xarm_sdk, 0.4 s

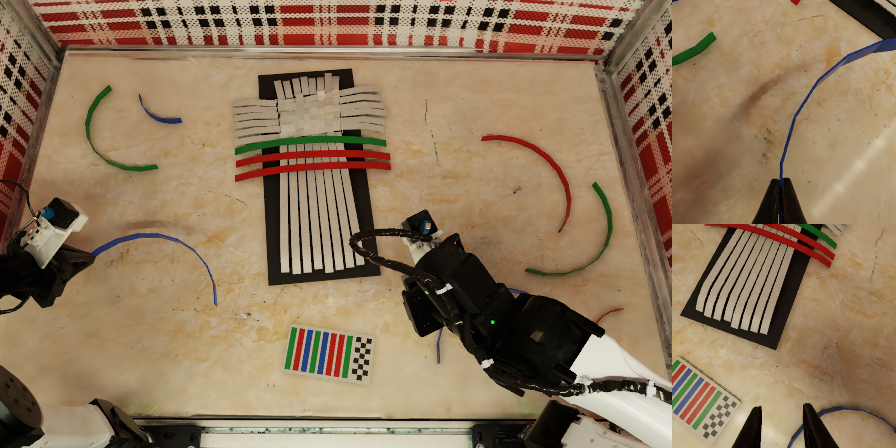R 220 -113 163, 57 27 -78, 44 -90 1, 31. L 273 392 93, 45 -46 -77, -68 -74 4, 1. Camera -2 8 859, 40 -1 -92, -1 -100 1
right.set_servo_cartesian([220.2, -113.5, 162.6, 179.4, -38.9, 26.6])
right.set_gripper_position(272)
left.set_servo_cartesian([272.9, 391.6, 93.1, 176.9, -39.7, -40.5])
left.set_gripper_position(7)

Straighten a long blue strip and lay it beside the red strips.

right.set_gripper_position(274)
left.set_servo_cartesian([254.4, 319.0, 123.7, 172.1, -39.3, -32.7])
left.set_gripper_position(0)
